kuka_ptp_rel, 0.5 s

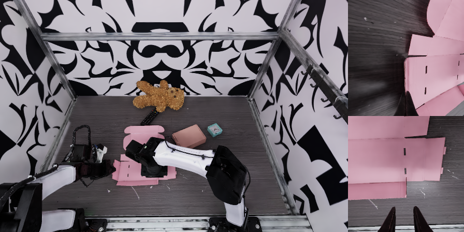R joints 62 109 86 -64 8 61, 196 11 101, 14 -2 -99, 0 -100 2, 25. L joints -2 74 24 -14 29 -14, 241 219 32, 34 -49 -81, 3 -85 52, 1. Camera -120 -52 878, 63 -2 -78, -1 -100 1

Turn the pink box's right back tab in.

R: PTP_REL {A1 -7.12, A2 -6.63, A3 -6.46, A4 11.66, A5 -2.13, A6 -9.21}
R: GRIP(66.0)
L: PTP_REL {A1 0.32, A2 -0.40, A3 0.09, A4 -0.95, A5 0.51, A6 0.65}
L: GRIP(0.0)
